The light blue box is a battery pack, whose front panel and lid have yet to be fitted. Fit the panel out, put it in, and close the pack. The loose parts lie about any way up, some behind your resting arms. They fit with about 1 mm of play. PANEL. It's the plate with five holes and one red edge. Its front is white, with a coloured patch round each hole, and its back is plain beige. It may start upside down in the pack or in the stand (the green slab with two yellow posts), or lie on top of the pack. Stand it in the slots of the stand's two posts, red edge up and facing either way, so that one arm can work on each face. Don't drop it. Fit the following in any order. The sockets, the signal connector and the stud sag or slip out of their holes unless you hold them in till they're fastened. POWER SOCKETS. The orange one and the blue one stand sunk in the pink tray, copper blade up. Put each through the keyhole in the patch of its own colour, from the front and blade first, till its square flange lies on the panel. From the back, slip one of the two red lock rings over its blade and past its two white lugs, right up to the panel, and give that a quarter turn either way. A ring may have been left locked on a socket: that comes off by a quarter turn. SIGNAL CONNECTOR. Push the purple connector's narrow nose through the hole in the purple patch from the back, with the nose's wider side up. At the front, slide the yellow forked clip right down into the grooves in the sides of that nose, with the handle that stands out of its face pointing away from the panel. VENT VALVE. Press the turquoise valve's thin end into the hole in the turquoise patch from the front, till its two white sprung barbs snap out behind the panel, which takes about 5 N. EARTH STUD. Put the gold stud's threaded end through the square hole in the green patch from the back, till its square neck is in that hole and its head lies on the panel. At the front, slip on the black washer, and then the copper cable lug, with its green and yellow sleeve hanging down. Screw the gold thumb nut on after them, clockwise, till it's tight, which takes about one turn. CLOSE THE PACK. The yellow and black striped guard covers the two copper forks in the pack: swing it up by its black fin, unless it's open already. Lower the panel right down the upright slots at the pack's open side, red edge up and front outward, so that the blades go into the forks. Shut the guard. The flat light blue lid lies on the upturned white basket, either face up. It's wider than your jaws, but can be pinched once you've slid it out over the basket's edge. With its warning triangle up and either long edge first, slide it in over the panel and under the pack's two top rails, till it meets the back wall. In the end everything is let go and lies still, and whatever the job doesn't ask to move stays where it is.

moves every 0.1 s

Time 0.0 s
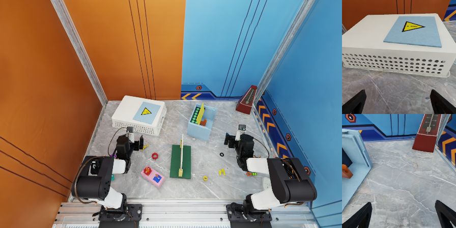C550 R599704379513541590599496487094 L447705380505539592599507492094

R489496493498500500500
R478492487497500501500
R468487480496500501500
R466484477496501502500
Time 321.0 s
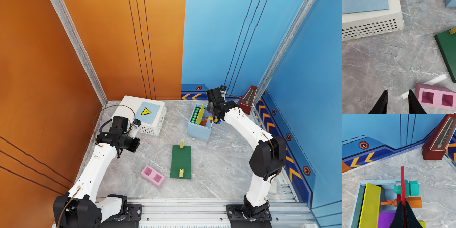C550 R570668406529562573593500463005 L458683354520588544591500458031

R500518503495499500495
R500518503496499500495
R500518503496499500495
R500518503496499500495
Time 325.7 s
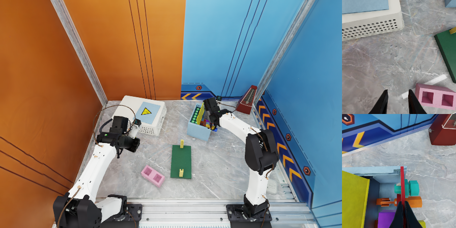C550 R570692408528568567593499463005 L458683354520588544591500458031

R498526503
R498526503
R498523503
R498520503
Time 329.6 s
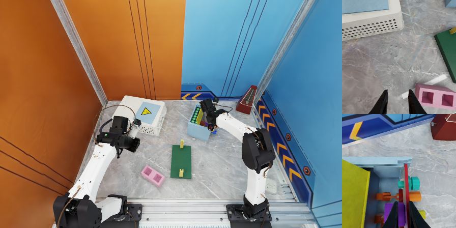C550 R565693407528571565593496464011 L458683354520588544591500458031

R455449485504500504482
R463457482502502502495
R486475484499505499500
R489487484497506496500
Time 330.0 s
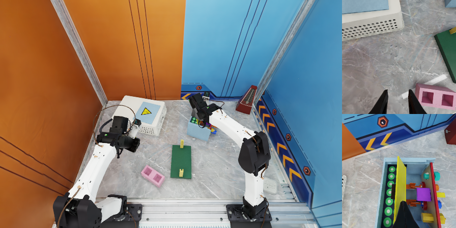C550 R548679404520569570595504469000 L458683354520588544591500458031

R487496484495507495500
R483496485496506495500
R482494483497505496500
R494493485498505496500
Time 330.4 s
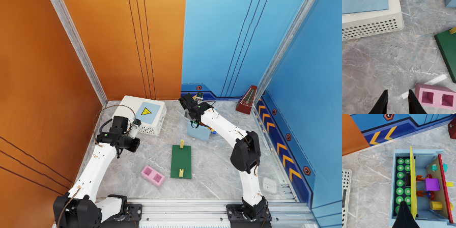C550 R538678401521571567595502468000 L458683354520588544591500458031

R502496490499506496500
R504500492500506496500
R503503494500505496500
R501503494500504496500
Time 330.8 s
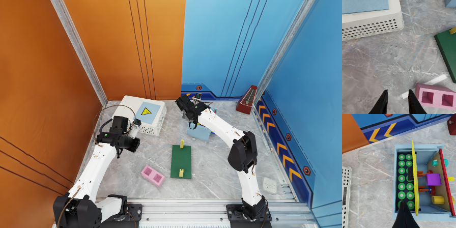C550 R536680399523572565594501466000 L458683354520588544591500458031

R501501495501504496500
R502499496501504497500
R502497496502504497500
R502497496502504497500
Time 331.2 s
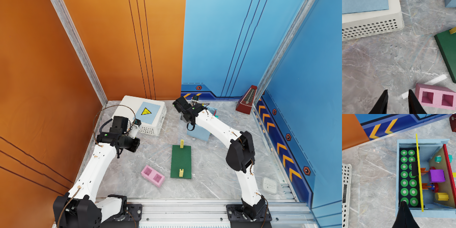C550 R534682399523573565594501466000 L458683354520588544591500458031

R504496497502503497500
R506495498501503496500
R508495499501503496500
R509494499502504496500
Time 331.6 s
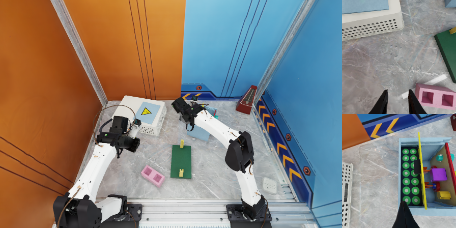C550 R533682398523573565594501466000 L458683354520588544591500458031

R509495498502504496500
R509495498501503497500
R507495498501502497500
R505496499
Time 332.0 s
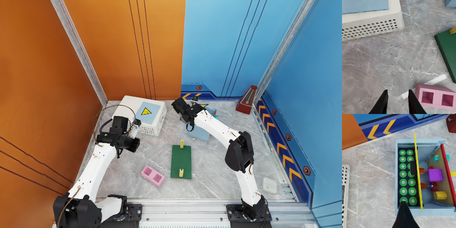C550 R534682398526572565593499464000 L458683354520588544591500458031

R504496500
R502496500
R501497500
R500497500
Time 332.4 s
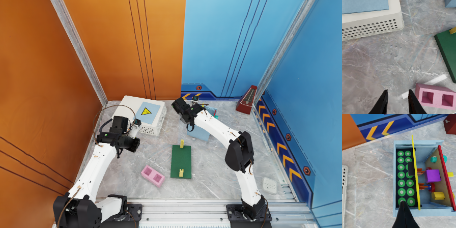C550 R535682398527571565593498463000 L458683354520588544591500458031

R500497500
R500497500
R500497500
R500497500
R500497500
R500497500
R500497500
R500497500
R503504506
R506511512
R506517516
R507523518
R510522514
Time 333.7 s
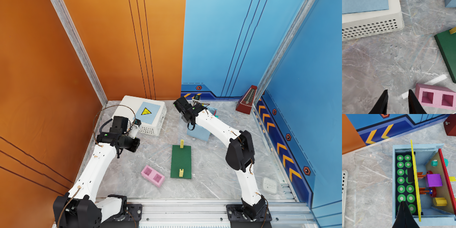C550 R537682401527570566593499462000 L458683354520588544591500458031

R511521509
R515518501496498500500
R518509496495498502500
R519500493495498504500
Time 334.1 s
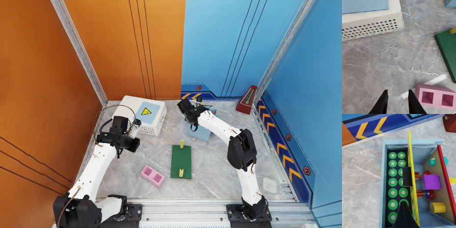C550 R543689402529573563592496462000 L458683354520588544591500458031

R521496492495498505500
R521502491494498505500
R520511490492497505500
R517520491489497505500
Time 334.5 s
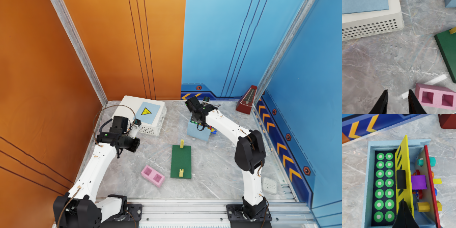C550 R550688399526577559592499461000 L458683354520588544591500458031

R514525492488497505500
R510527493488497506500
R508531491487497505500
R504530491488497504500
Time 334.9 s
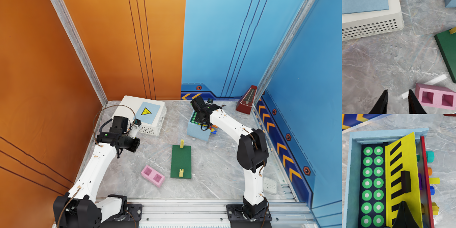C550 R554692399522582552592500461000 L458683354520588544591500458031

R502530492490497503500
R500527493491497502500
R500524494492497501500
R499519496494497501500
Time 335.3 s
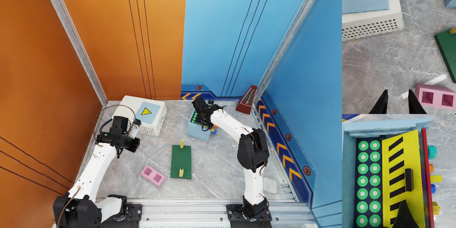C550 R555695398520585549592501461000 L458683354520588544591500458031

R499519496494498500500
R500519496495498500500
R500518496495498500500
R501514496495498499500
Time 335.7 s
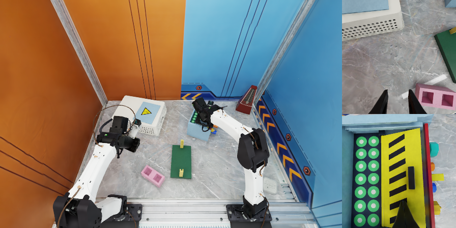C550 R555696397519586548593501463000 L458683354520588544591500458031

R500505497497499499500
R499496495
R498489493
R497481491
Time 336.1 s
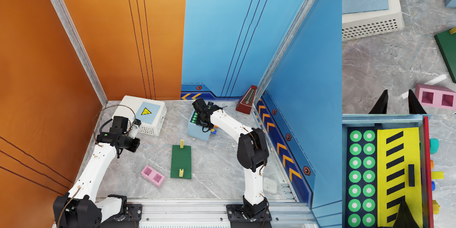C550 R555698396520587545593498463000 L458683354520588544591500458031

R496473490
R495474493
R495478494
R496481496503500502500
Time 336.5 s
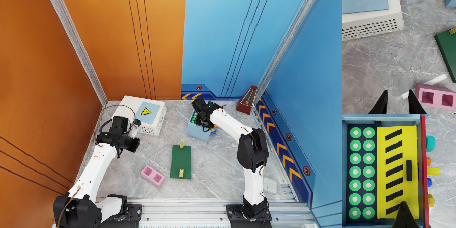C550 R555696394520588543593496464000 L458683354520588544591500458031

R497481498503501502500
R497480499504501502500
R497481499504501502500
R497482500504501502500
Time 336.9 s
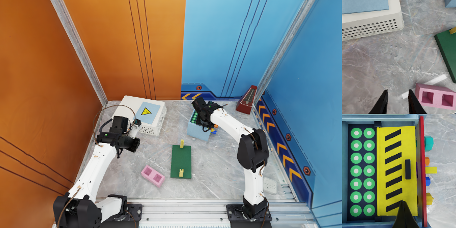C550 R555695393520588543593496463000 L458683354520588544591500458031

R497485500503500502500
R498491501
hold
R501503499
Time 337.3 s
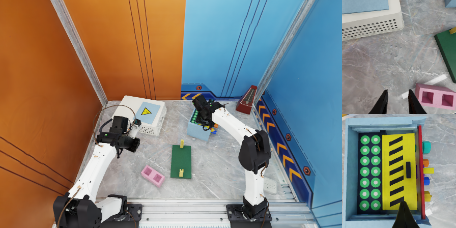C550 R554690394519587546593500463000 L458683354520588544591500458031

R501504500
R500503500
R500503500
R500503500
R500503500
R500503500
R500503500
R500503500
R498494497500500499500
R497484495
R497485496
R498487498
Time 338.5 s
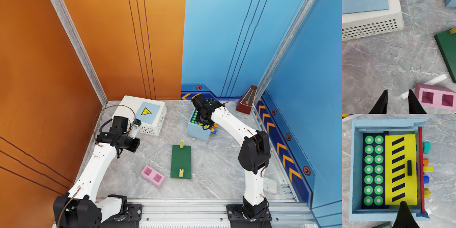C550 R553687393518587546593500464000 L458683354520588544591500458031

R502495498
R503497498
R502497500
R501496500
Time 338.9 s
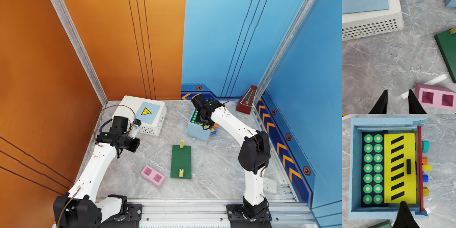C550 R553687392519587545593499464000 L458683354520588544591500458031

R501496501
R501496501
R501496501
R501498501
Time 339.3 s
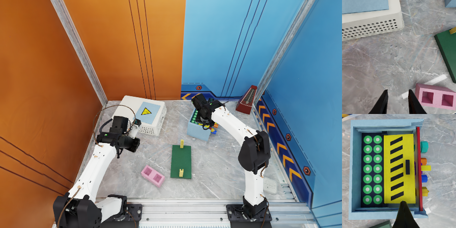C550 R554687392519587545593499463000 L458683354520588544591500458031

hold
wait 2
R501506505
R503514509502500500500
R504519512
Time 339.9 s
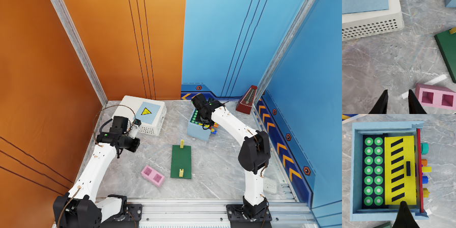C550 R553687393519586547593499463000 L458683354520588544591500458031

R505525513
R504526512
R506529513
R507534510497499499500
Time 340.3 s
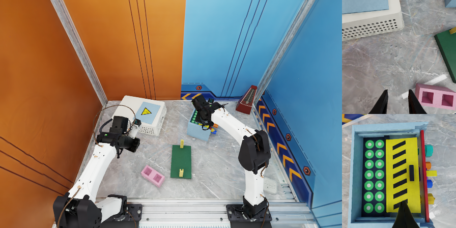C550 R554690396518585549593502463000 L458683354520588544591500458031

R506538507496499499500
R504535505495499499500
R502531503495499499500
R501526502495498499500
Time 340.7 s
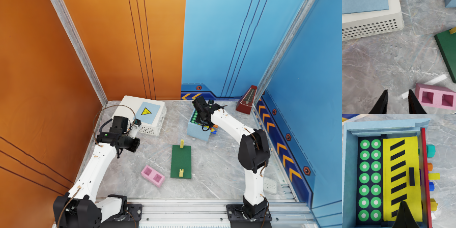C550 R555693397519585549593501462000 L458683354520588544591500458031

R501524502496498499500
R502523501495498499500
R502524500495499499500
R502517498495499499500
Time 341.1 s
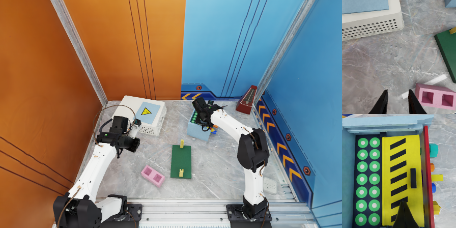C550 R555696397519586548593500463000 L458683354520588544591500458031

R501507497496499500500
R499493495
R499485493
R497477490
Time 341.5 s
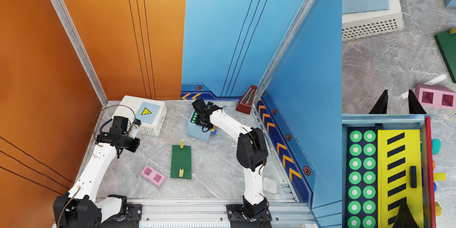C550 R555698396519587546593499463000 L458683354520588544591500458031

R495470487
R496471490
R497474492
R496476494503500502500
